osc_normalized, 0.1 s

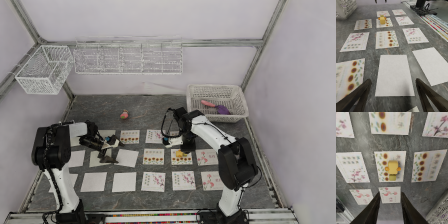R 299 -161 92, 0 -1 -100, 100 0 0, 40. L 306 184 37, -15 -83 -54, -98 18 1, 91. Camera -109 -56 883, 63 -2 -78, -2 -100 1

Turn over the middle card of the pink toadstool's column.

[0.000, 0.000, 0.000, 0.000, 0.000, 0.000, 0.11, -0.001, 0.000, 0.002, 0.000, 0.000, 0.000, -1.00]
